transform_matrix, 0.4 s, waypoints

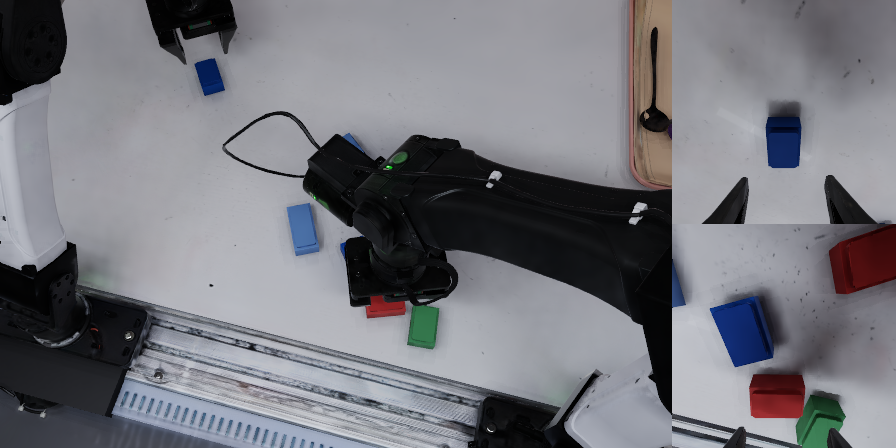R 123 -77 60, -2 -4 -100, 34 -94 3, 56. L 402 257 69, -1 0 -100, 55 -84 -1, 53. Camera -97 -71 720, 40 11 -91, 25 -97 -1
right matrix: 0.941 0.337 -0.020 0.123 0.337 -0.941 -0.036 -0.077 -0.031 0.027 -0.999 0.060; gripper: 0.056
left matrix: 0.836 0.548 -0.014 0.402 0.548 -0.836 0.004 0.257 -0.010 -0.011 -1.000 0.069; gripper: 0.053

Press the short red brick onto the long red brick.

right matrix: 0.944 0.329 -0.011 0.126 0.329 -0.944 -0.011 -0.069 -0.014 0.007 -1.000 0.021; gripper: 0.055
left matrix: 0.837 0.548 -0.014 0.402 0.548 -0.837 0.006 0.257 -0.009 -0.013 -1.000 0.069; gripper: 0.052
